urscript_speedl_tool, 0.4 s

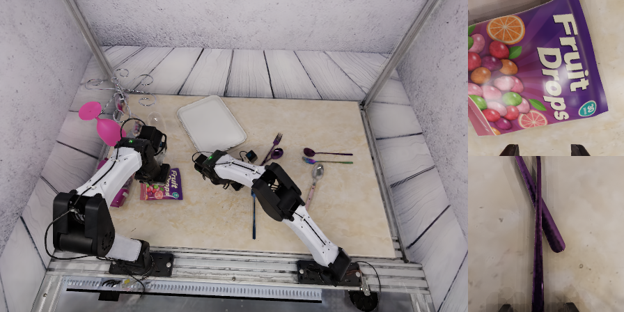R 47 913 457, 55 73 39, 59 -1 -81, 33. L -262 826 389, 1 100 8, 99 0 -14, 31. Camera 927, 0 86 51, 100 0 0

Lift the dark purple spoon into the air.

speedl(in_tool([0.001, 0.000, 0.001, -0.01, 0.01, 0.01]), a=5) # right
rq_move(165) # right
speedl(in_tool([0.000, 0.000, 0.000, 0.00, 0.00, 0.00]), a=5) # left
rq_move(169) # left
